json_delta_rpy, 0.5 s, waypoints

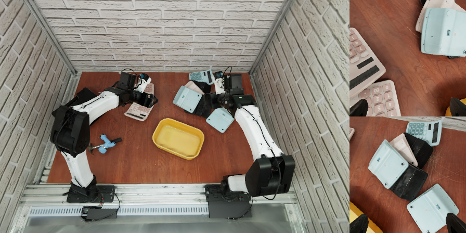R 377 -250 222, 64 16 -76, 24 -97 -1, 93. L 450 65 123, 43 -54 -72, -55 -79 26, 93. Camera -122 -48 911, 50 -2 -86, -1 -100 2

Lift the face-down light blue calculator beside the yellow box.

{"right": {"position": {"x": 3.0, "y": 4.4, "z": 6.0}, "rotation": {"roll": 5.9, "pitch": 5.9, "yaw": -6.5}}, "left": {"position": {"x": 51.8, "y": -129.9, "z": -63.1}, "rotation": {"roll": -12.4, "pitch": -0.2, "yaw": -10.7}}}
